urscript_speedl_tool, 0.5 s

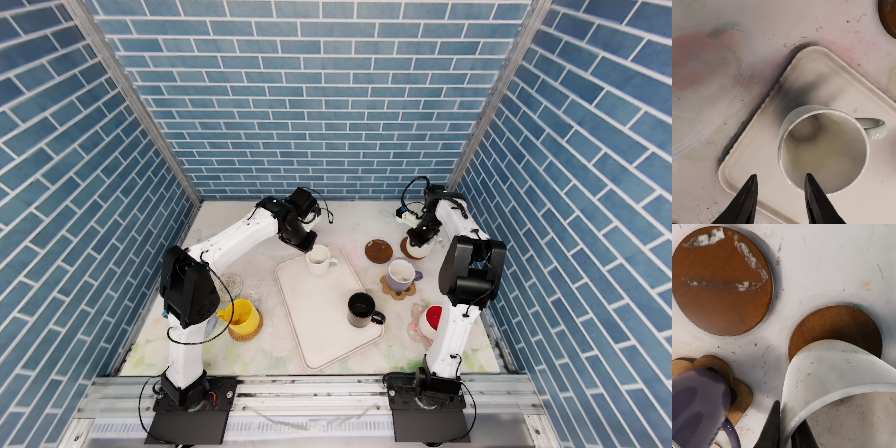R 285 702 494, -13 98 12, 78 3 62, 7. L -96 659 451, 17 96 23, 87 -3 -50, 35. Camera 801, 1 77 64, 100 -1 0

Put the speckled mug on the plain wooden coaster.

speedl(in_tool([0.001, -0.001, -0.001, -0.01, 0.00, 0.00]), a=5) # right
rq_move(255) # right
speedl(in_tool([0.000, 0.001, 0.000, 0.00, 0.00, 0.00]), a=5) # left
rq_move(157) # left
